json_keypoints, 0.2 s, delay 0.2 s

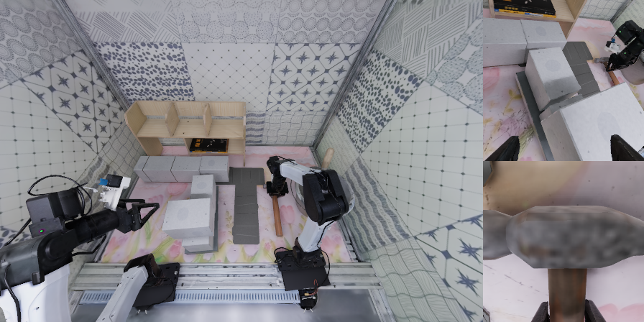R 289 -258 36, -6 -1 -100, -12 -99 2, 25. L 156 228 336, 61 -56 -56, -43 -83 36, 70. Camera -75 -44 804, 63 -6 -78, -10 -100 0
{"right": {"points": [296.4, -256.5, 155.7, 291.4, -235.4, 35.6, 285.9, -280.2, 36.4]}, "left": {"points": [82.1, 294.5, 403.8, 136.5, 190.4, 352.5, 174.9, 265.4, 320.3]}}

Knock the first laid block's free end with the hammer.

{"right": {"points": [334.3, -209.0, 200.0, 327.6, -196.2, 80.4, 323.5, -215.8, 80.3]}, "left": {"points": [82.4, 294.6, 403.7, 136.6, 190.5, 352.2, 175.1, 265.4, 320.1]}}
